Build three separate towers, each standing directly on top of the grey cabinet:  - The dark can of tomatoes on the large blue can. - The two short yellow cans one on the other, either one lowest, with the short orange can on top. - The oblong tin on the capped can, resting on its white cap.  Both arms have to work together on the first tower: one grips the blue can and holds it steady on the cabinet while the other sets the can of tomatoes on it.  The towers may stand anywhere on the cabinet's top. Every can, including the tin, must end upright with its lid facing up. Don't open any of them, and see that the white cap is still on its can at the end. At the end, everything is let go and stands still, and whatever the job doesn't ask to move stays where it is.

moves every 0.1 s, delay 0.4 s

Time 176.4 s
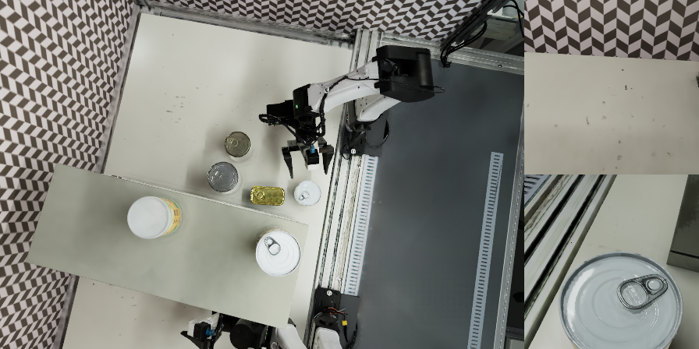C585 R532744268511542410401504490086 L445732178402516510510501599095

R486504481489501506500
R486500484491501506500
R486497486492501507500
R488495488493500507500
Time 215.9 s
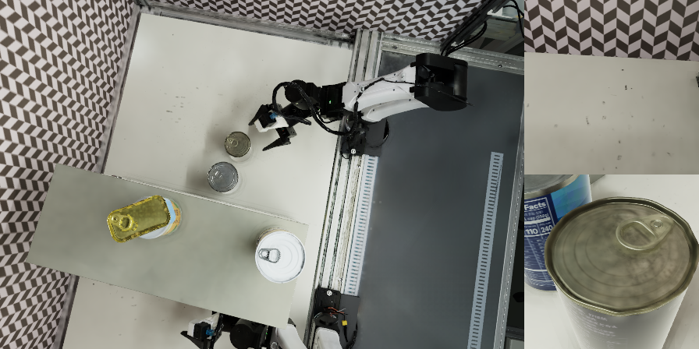C585 R493739297420544460455500589078 L445732178402516510510501599095

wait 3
R487506496498500503517
R476512492497500506517
R472512491496500508509
R471504490496501512500
R469486492497502518500
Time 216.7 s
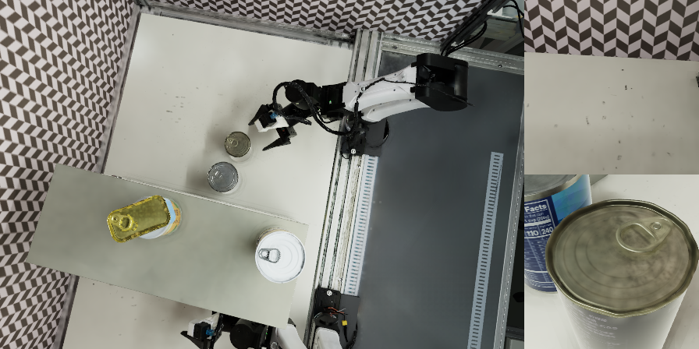C585 R492739297419543460455500589085 L445732178402516510510501599095

R468481492497502519500
R472484494497502516500
R475482496498502514500
R477481496498502513500
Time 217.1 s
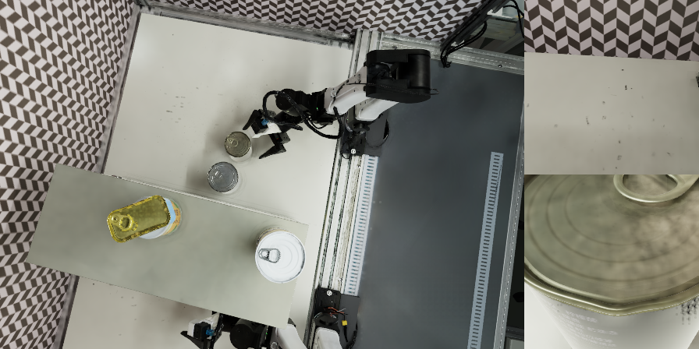C585 R487750294421543457454504589094 L445732178402516510510501599095

R479483496498502511500
R481489496498501509500
R483493496498501508500
R483493496498501508500
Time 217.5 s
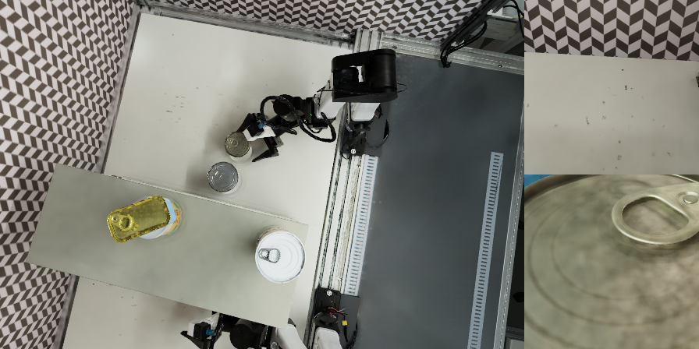C585 R482750292417536457454502589094 L445732178402516510510501599095

R485492496498501507500
R487490497499502507500
R489489499499502506500
R492492499499501505500
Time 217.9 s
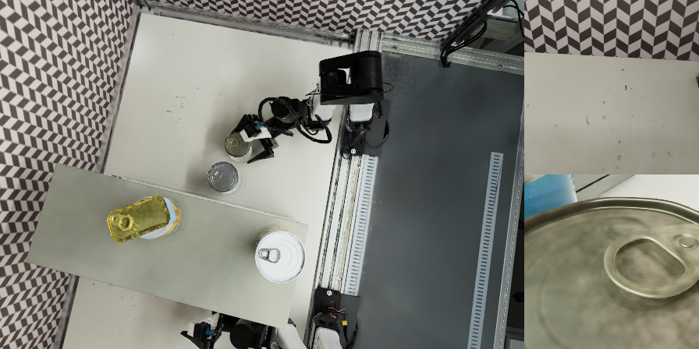C585 R479750291416533456454502589094 L445732178402516510510501599095

R492494500499501503500
R493495500499501503500
R494495500
R496497500
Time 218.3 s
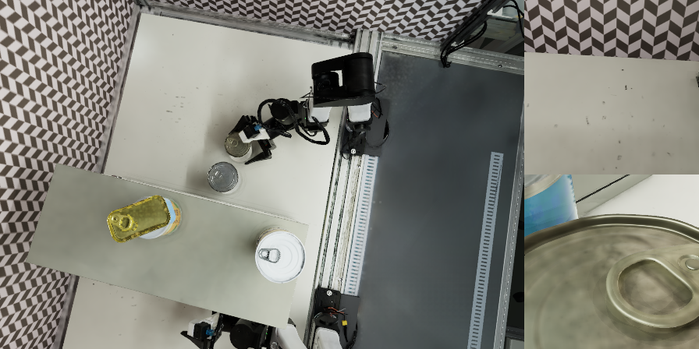C585 R478749291415530456455501589094 L445732178402516510510501599095

R498499499
hold
hold
hold
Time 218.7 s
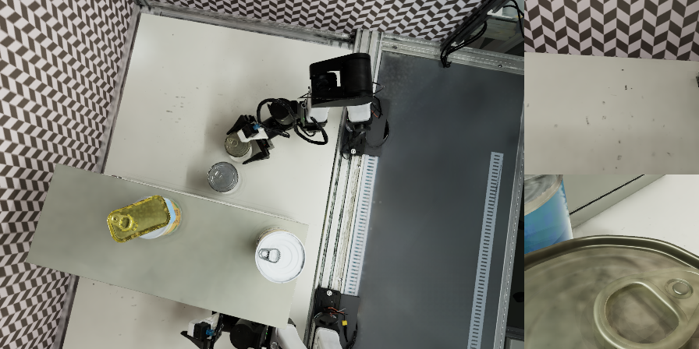C585 R476748291414527457455501589094 L445732178402516510510501599095

hold
R500500500500500500460
R501500500500500500460
R500500500500500500460
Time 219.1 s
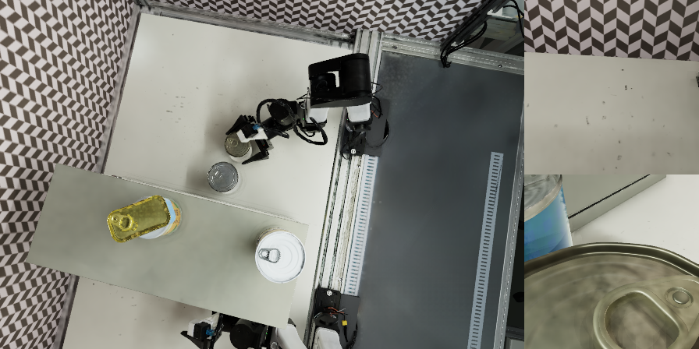C585 R476748290414527457455501589094 L445732178402516510510501599095

R500500501500500500460
R500500501500500500460
R500500500500500500460
R500493500
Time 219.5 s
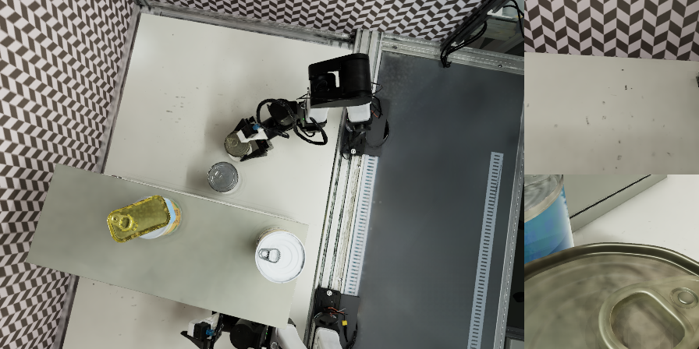C585 R476748290414527457455501589073 L445732178402516510510501599095

R500485501
R500473500
R500462500
R494455503500501504490
R487451506500502506490
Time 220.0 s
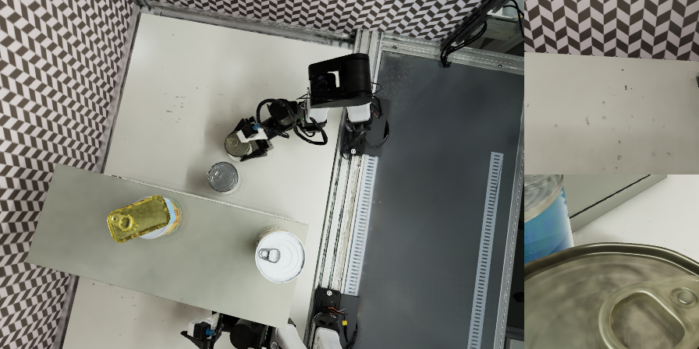C585 R476748290414528457455501589073 L445732178402516510510501599095

R485460506500502507490
R487468504500501508490
R491473503500501509490
R491472502500500510490
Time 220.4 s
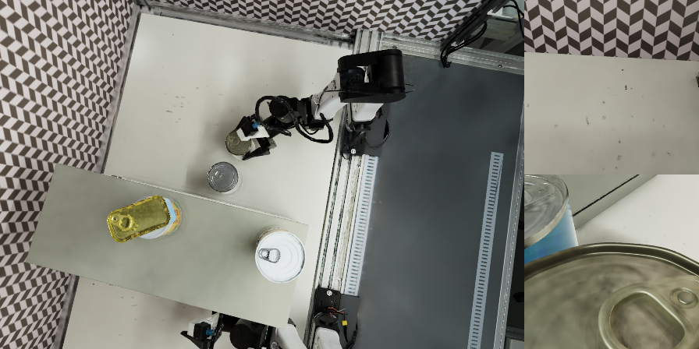C585 R478742291416533458456503590073 L445732178402516510510501599095

R490468502500500512490
R489466501500500513490
R489466501500500513490
R490469500500499512490
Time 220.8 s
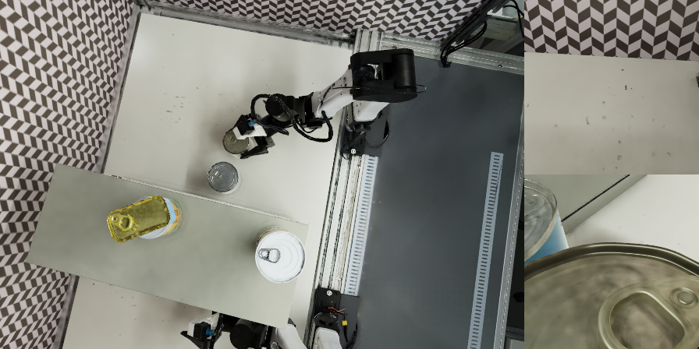C585 R477743292417537459458505591073 L445732178402516510510501599095

R493477500500499509490
R497488499500499506490
R500496498
R501500497
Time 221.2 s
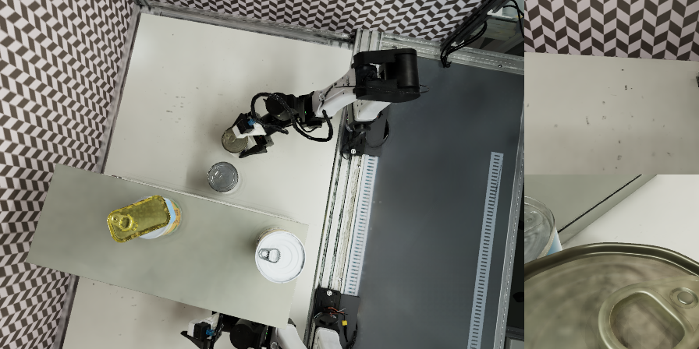C585 R475737292414532460458502591073 L445732178402516510510501599095

R502503498
R502504499
R502505499
R502505499
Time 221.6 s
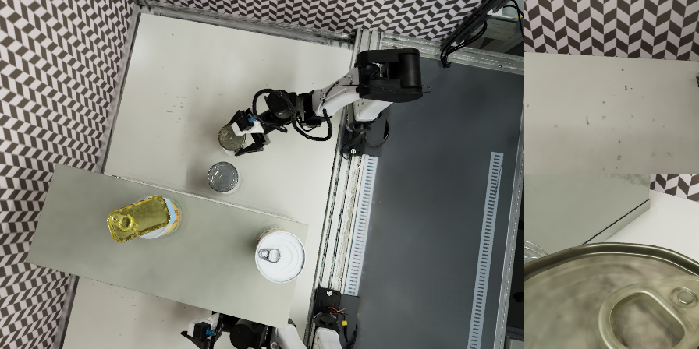C585 R474733292413527460458500591073 L445732178402516510510501599095

R501505500
R501505501
R501505501
R501504500
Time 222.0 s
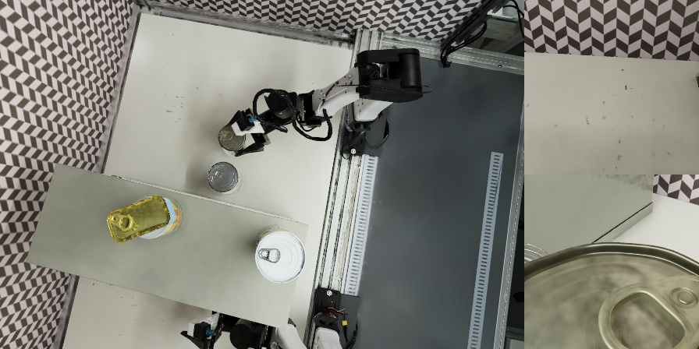C585 R474733292413526459457500590073 L445732178402516510510501599095

R489507508500505498490
R476510516500509498490
R474509517500510498490
R465503521500513501490
R460496522500514504490
R453497524499516504490
R451500526499518503490
R452502526499519503490
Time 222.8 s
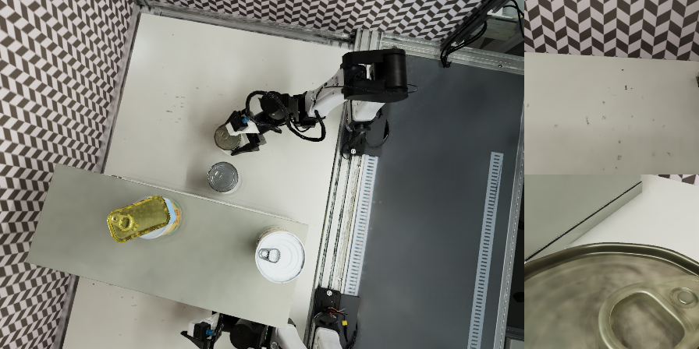C585 R469739295412532464462501593073 L445732178402516510510501599095

R453502526499519503490
R456502524499518503490
R461500523499517503490
R467498519499515503490
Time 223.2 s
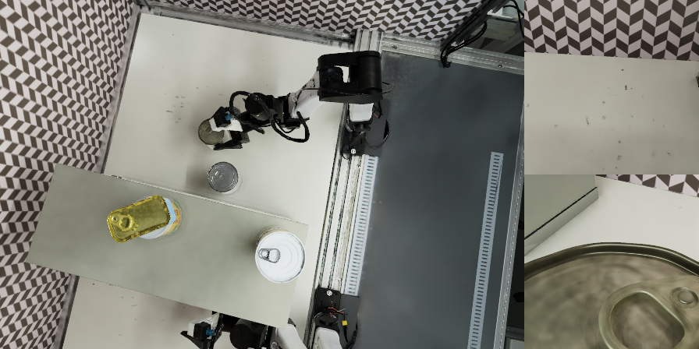C585 R455742300408531476475500597073 L445732178402516510510501599095

R473498516499513503490
R477499513499511502490
R481499510499509502490
R486498507499507502490
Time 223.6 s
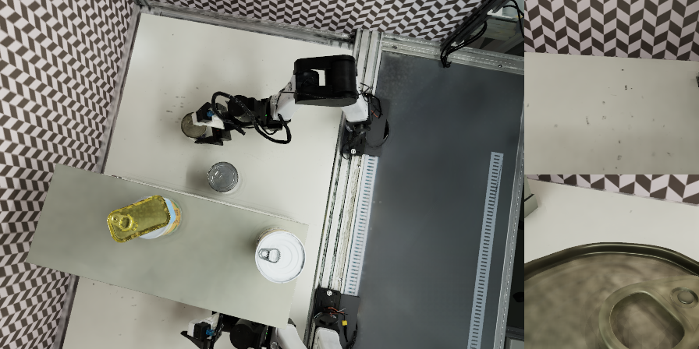C585 R444746306405531489488499599073 L445732178402516510510501599095

R490499504499505502490
R493500502499504502490
R494503501499504502490
R495504501499503501490
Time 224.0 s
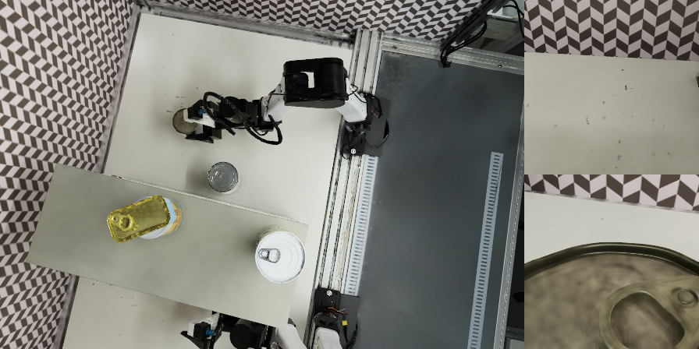C585 R439747309405530496495498600073 L445732178402516510510501599095

R496506501499503500490
R497509501499503499490
R497509501499503499490
R498509501499503498490
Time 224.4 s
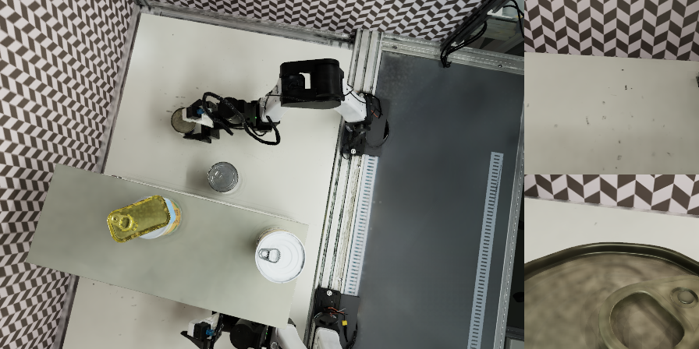C585 R438747309404528497496499600073 L445732178402516510510501599095

R498509501499503497490
R499509501500503497490
R499509501500503496490
R499509501500503496490
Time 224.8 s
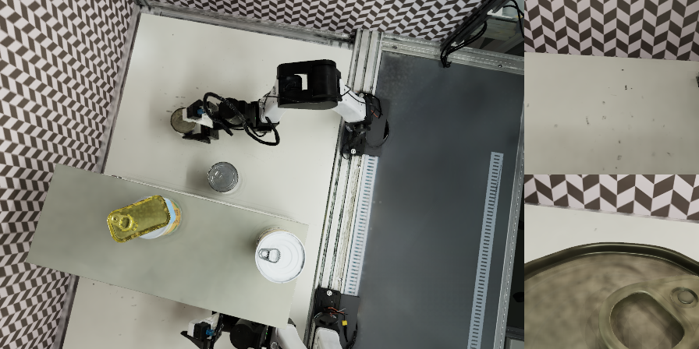C585 R437747309403526497496499600073 L445732178402516510510501599095

R499509501499502496490
R500509501499501496490
R501509501500501497490
R502509501500501497490
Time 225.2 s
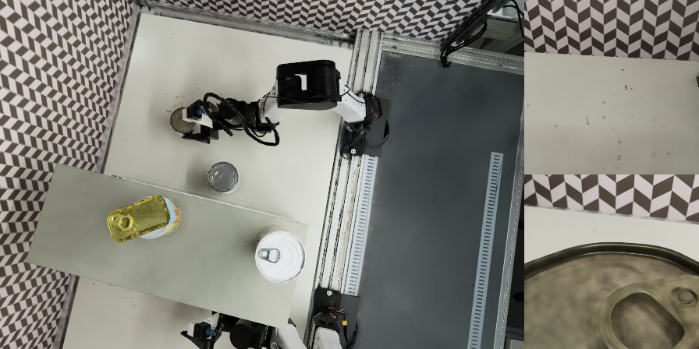C585 R437747309403525498498499600073 L445732178402516510510501599095

R502508501500500497490
R502508501500500497490
R502508500500500497490
R502508500500500497523
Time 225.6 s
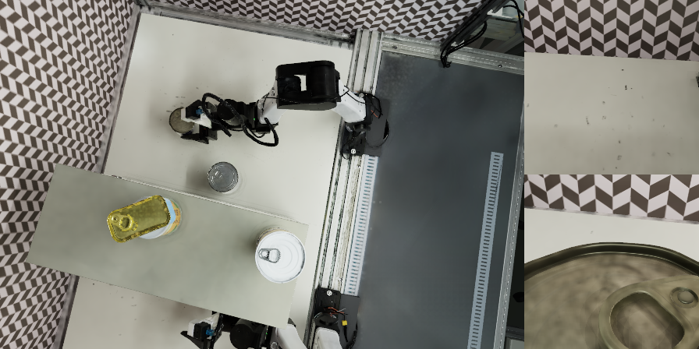C585 R436747309403526499499500600073 L445732178402516510510501599095

R502508501501500497523
R502508500501500497521
R503508500500500497500
R503507500
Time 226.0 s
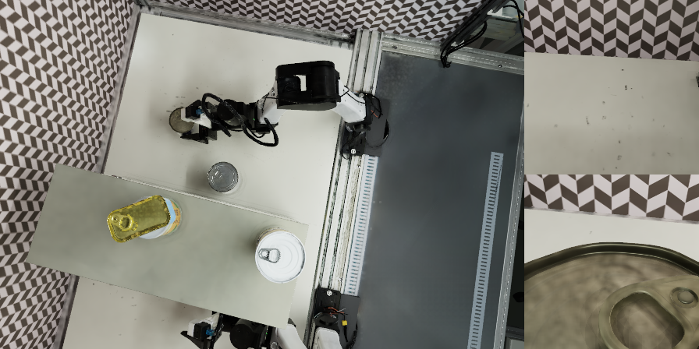C585 R436747310403526499499500600074 L445732178402516510510501599095

R503506500
R512499500500500496500
R522493500501500493500
R534484501500499491500
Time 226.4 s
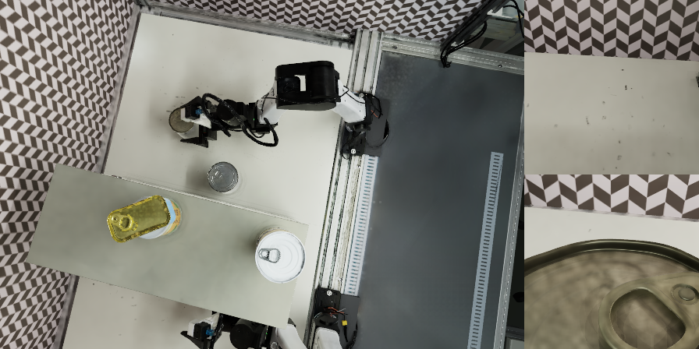C585 R436748310404527499499500600095 L445732178402516510510501599095

R539469500500499491500
R534465500500499494500
R537473498500498492500
R542486495501496489500
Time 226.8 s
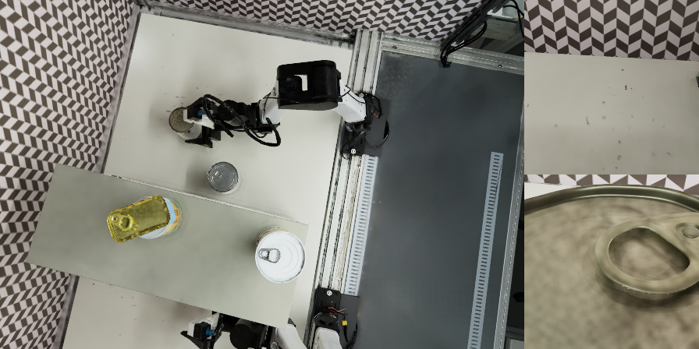C585 R440751310406534499499500600095 L445732178402516510510501599095

R546493494501494488500
R546494486501488491500
R545497478500483493500
R538501478500483495500
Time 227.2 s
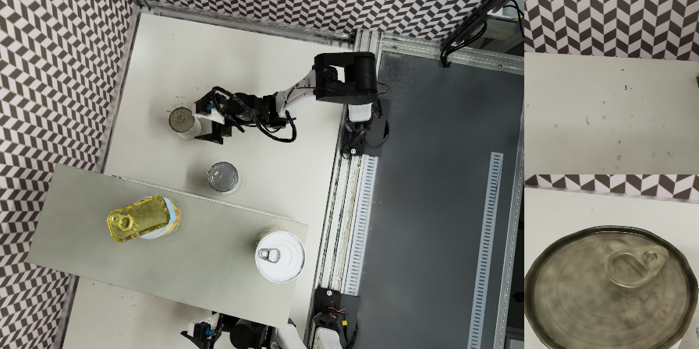C585 R450740310408538500499500600095 L445732178402516510510501599095

R537503474499481497500
R537501470499478499500
R529500475499482500500
R527497470499480502500
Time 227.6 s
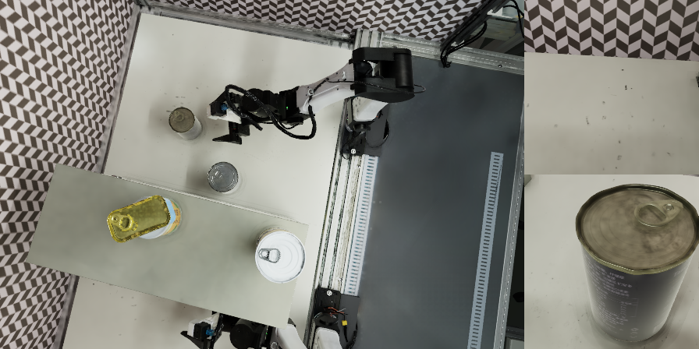C585 R464737306412546490488499599095 L445732178402516510510501599095

R527497465499478502500
R525499469499481502500
R521497467498481502500
R516497468498483502500
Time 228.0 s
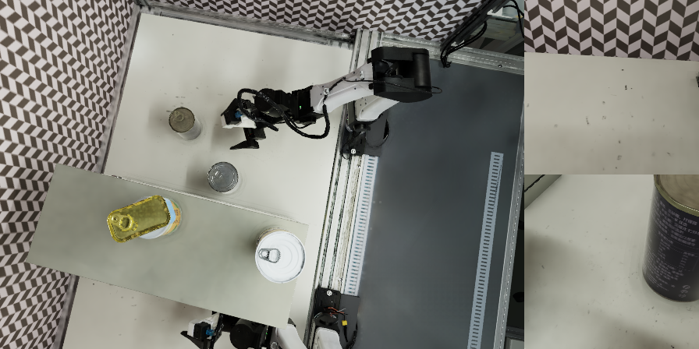C585 R472738301415548478475500597095 L445732178402516510510501599095

R515498467498484502500
R514498471498485502500
R512499476498488502500
R510499481498490502500
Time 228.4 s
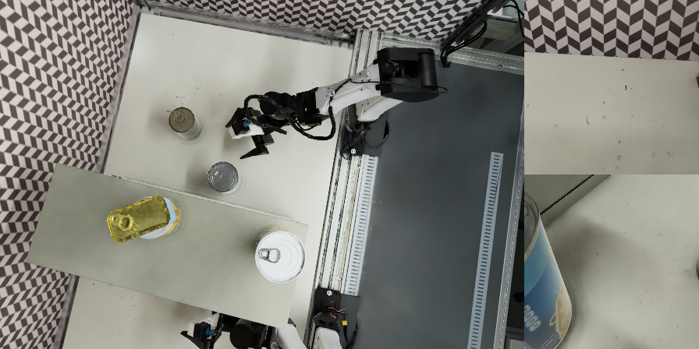C585 R477739292419547464459500591095 L445732178402516510510501599095

R509499482499491502500
R508500484499492502500
R507500485499492501500
R507500486498493501500
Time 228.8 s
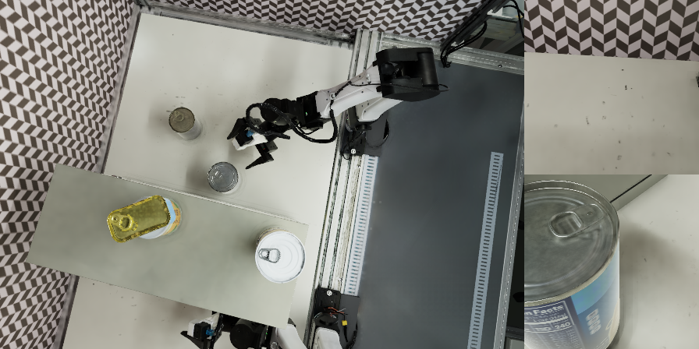C585 R479738284424546454448500586095 L445732178402516510510501599095

R506499486498493502500
R505498488498494502500
R505497491498495502500
R504497494499496502500
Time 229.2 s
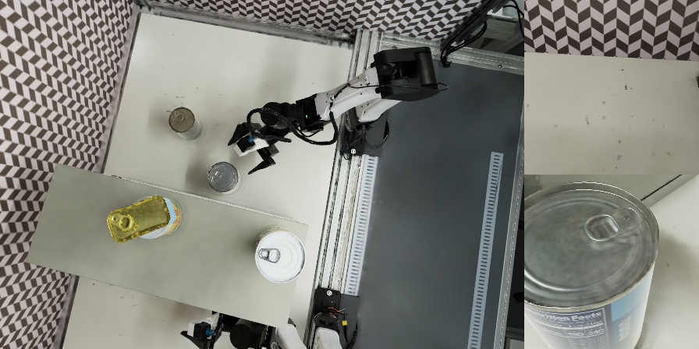C585 R481739281426546450444501583095 L445732178402516510510501599095

R504496495499496502500
R504496495499496502500
R504496495498496502500
R504497496499497502500
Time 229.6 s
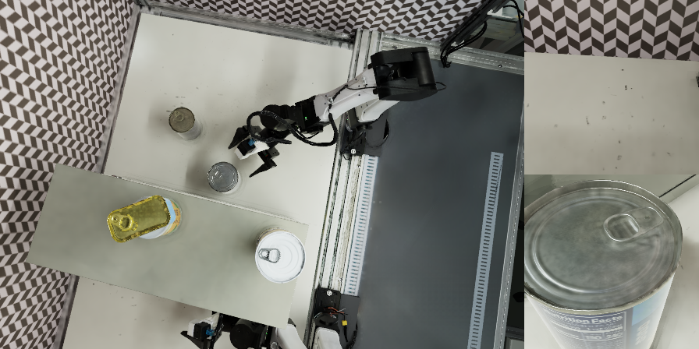C585 R481739279427546449442501582095 L445732178402516510510501599095

R503498497
R503499499
R501498499
R501498500
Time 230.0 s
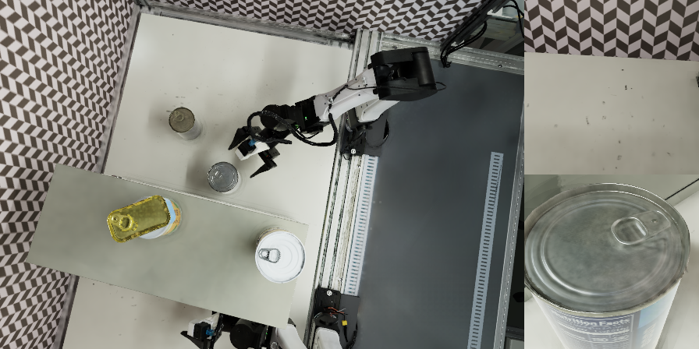C585 R481739278428544446440501580095 L445732178402516510510501599095

R500498500
hold
hold
hold
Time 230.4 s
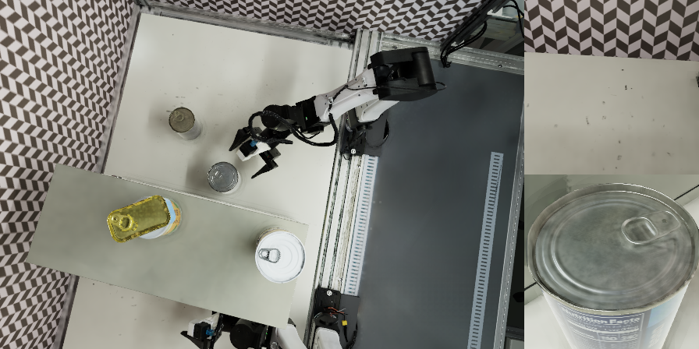C585 R482739278429544446440501580095 L445732178402516510510501599095

hold
hold
hold
R489506492497501502500
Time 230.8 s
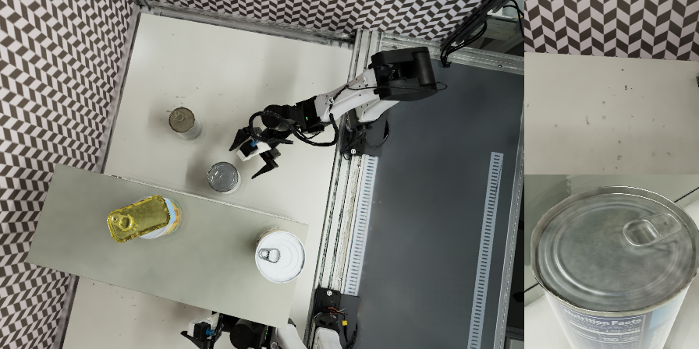C585 R482738278429544445439500580095 L445732178402516510510501599095

R480512485495501505500
R476516483495501505500
R474512486495503506500
R472499489494503510500
R470493489494503511500
R473494492494503510500
R478494494495504508500
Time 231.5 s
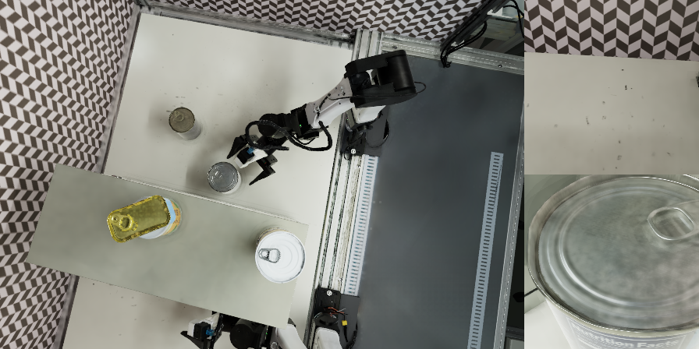C585 R479746273430543443438502578095 L445732178402516510510501599095

R482496495496503506500
R483497495496503505500
R484498495497502504500
R485501495497502503500
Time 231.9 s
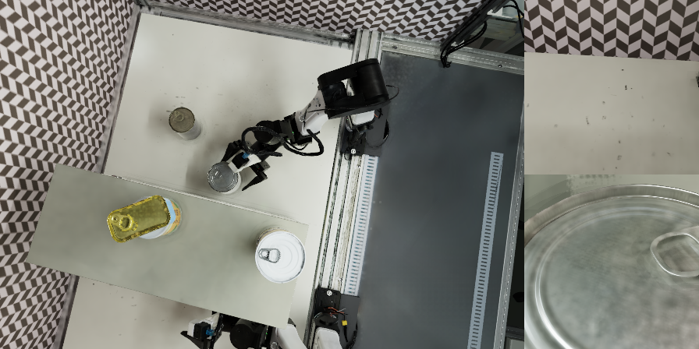C585 R474747270427535442438501578095 L445732178402516510510501599095

R486502495497502502500
R487503496497502502500
R490503498498502501500
R492502500
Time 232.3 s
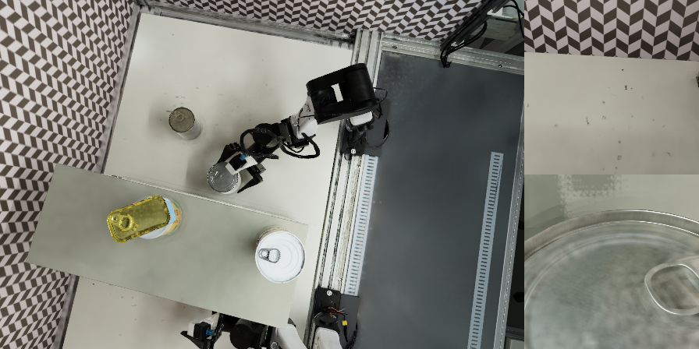C585 R471746268425531441438500579095 L445732178402516510510501599095

R493501501
R493502501
R493503501
R494503501
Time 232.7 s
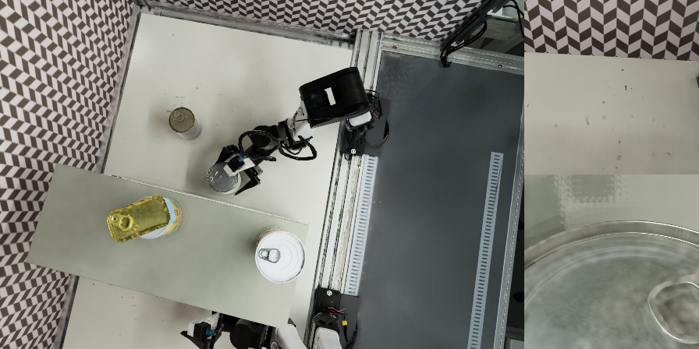C585 R469746267425528441438500579095 L445732178402516510510501599095

R497503501
R499501501
hold
hold
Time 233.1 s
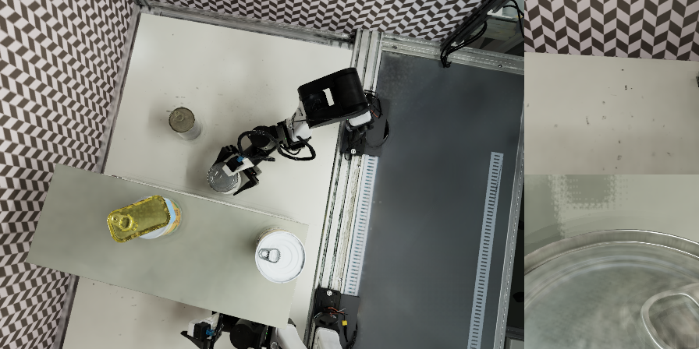C585 R468747266424527441439500579095 L445732178402516510510501599095

hold
R500500500500500500460
R500500500500500500460
R500500500500500500460
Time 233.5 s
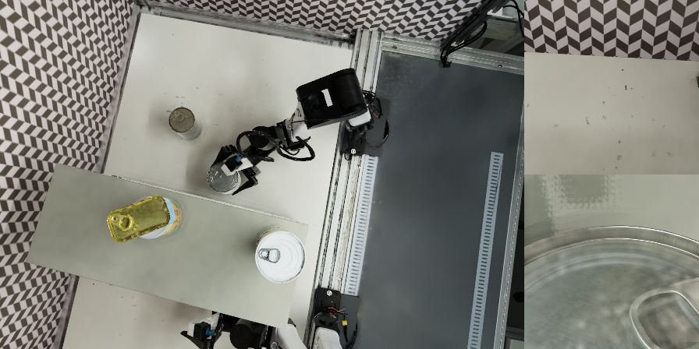C585 R467747267423528442440501580095 L445732178402516510510501599095

R500500499500500500460
R500500499500500500460
R500487500
R500475500
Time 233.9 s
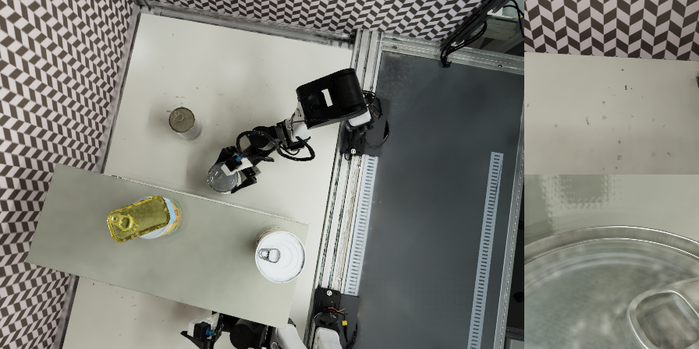C585 R467747267423528442440501580084 L445732178402516510510501599095

R501453500
R501432501
R501410502498498506490
R495416499497497511490
R494406500496496514490
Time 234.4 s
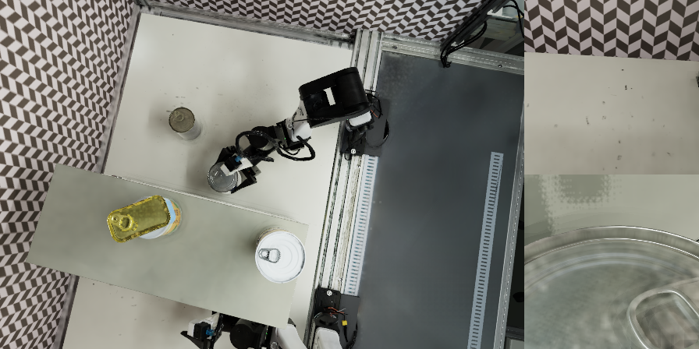C585 R468746267425533443440503580084 L445732178402516510510501599095

R495427499496495513490
R501419501496494512490
R500426500496495514490
R501406500495493516490
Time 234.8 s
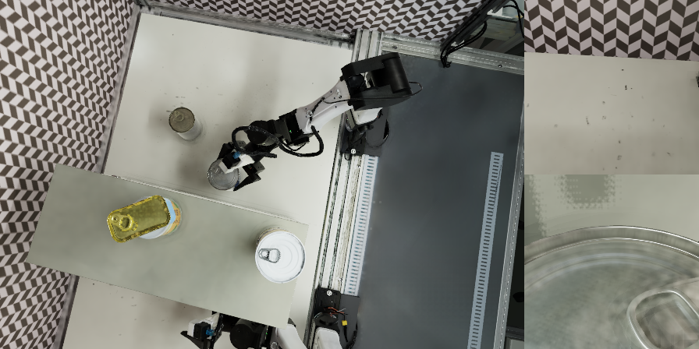C585 R470733268427537443441505580084 L445732178402516510510501599095

R499412498495493519490
R497422497495494519490
R501412497495493519490
R502424497496493517490
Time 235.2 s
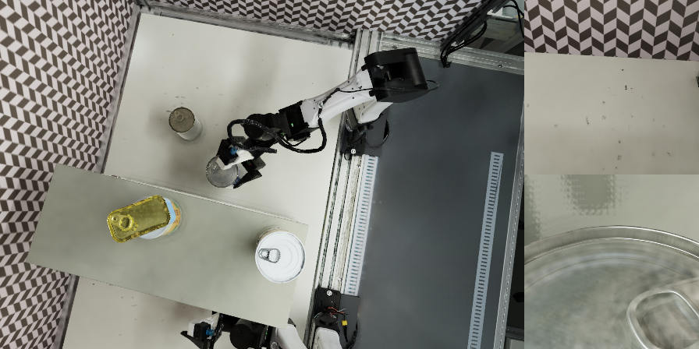C585 R472726269430542443440508580084 L445732178402516510510501599095

R501425498496494518490
R503407499495493521490
R503415498495493520490
R503420498495494521490
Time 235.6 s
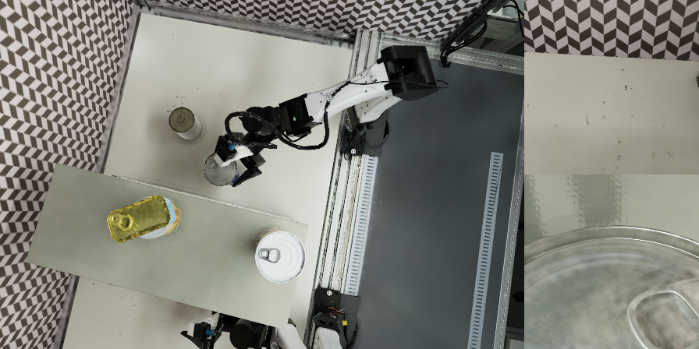C585 R472718270432543441439510578084 L445732178402516510510501599095

R506406497495492521490
R507416497496493519490
R505421497496493520490
R509407498495492521490
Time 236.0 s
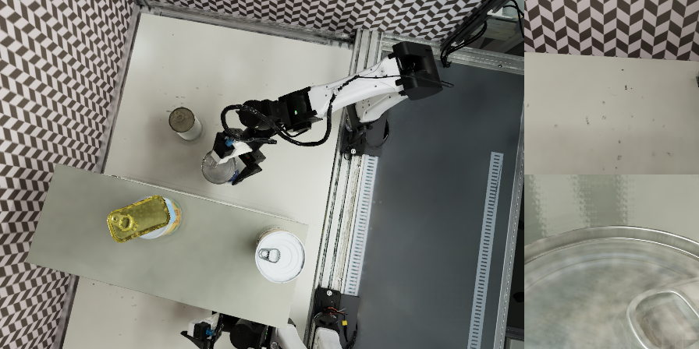C585 R472711270432542440438510577084 L445732178402516510510501599095

R510419498496493519490
R508423498496494519490
R511409497495492521490
R512419497496493519490
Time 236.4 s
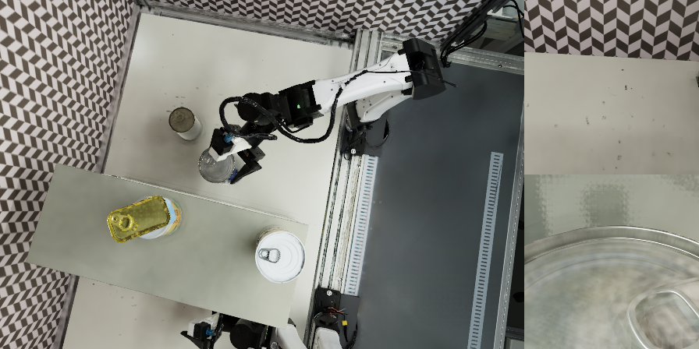C585 R472702270433541438435510576084 L445732178402516510510501599095

R510423497495493520490
R512411497495492520490
R513422497496492518490
R512425498496493519490
